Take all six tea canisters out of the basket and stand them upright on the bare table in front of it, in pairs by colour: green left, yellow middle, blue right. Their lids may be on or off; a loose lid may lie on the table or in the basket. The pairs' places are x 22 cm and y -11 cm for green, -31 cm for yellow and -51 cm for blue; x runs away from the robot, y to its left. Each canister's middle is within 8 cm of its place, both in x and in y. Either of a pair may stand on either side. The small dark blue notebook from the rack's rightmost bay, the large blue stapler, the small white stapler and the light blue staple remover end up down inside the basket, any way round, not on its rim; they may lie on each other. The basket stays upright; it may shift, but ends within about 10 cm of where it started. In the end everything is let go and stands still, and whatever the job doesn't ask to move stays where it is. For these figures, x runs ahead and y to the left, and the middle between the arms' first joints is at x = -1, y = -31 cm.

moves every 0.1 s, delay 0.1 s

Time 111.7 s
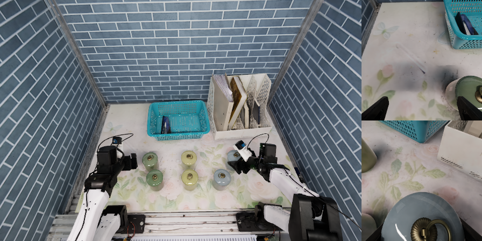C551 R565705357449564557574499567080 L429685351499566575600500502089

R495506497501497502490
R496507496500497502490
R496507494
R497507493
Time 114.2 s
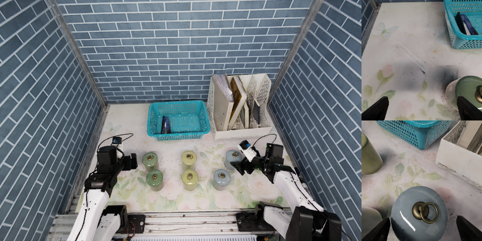C551 R568696354448561560573496568089 L429685351499566575600500502089

R514472480493509501500
R511490483490515501492
R513496489490521500492
R518497496491526499500
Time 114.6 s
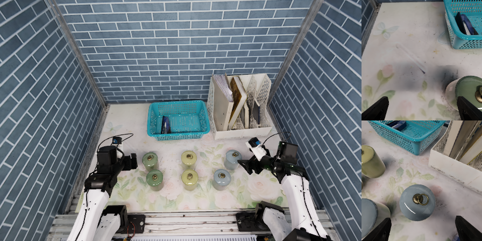C551 R572686350452561563577496563086 L429685351499566575600500502089

R521497501492529499500
R523499504492531499500
R524501505492532499500
R525501506493533498500
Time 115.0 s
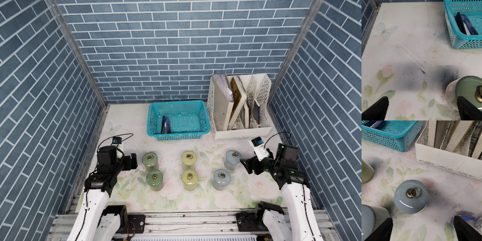C551 R575684348466566568589499545082 L429685351499566575600500502089

R526501507494533498500
R527500508496534498500
R527499508497535498500
R527498509498535498500
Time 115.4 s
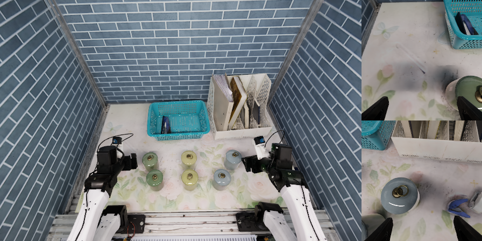C551 R580687348487573568598500519082 L429685351499566575600500502089

R526498510498535498500
R527497511499536498500
R526496511499536499500
R525496510500536499500
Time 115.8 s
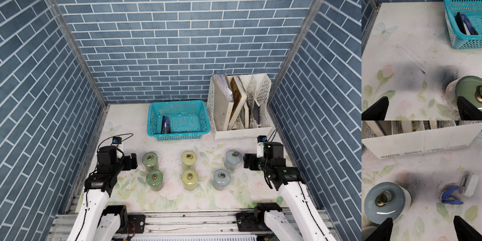C551 R583689349505577564600500492082 L429685351499566575600500502089

R525495510501536499500
R523496509501535499500
R523497508501535499500
R522496508502534499500
